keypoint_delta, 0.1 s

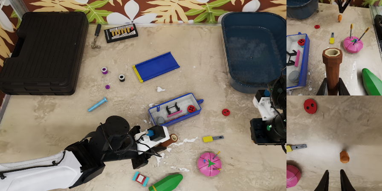R 311 628 193, -2 100 10, 100 2 1, 19. L 29 622 172, 84 50 20, 23 0 -97, 18. Camera 703, -3 88 48, 100 4 0

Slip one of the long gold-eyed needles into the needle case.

R469476486493499499484502499 L500500500497500513503500487
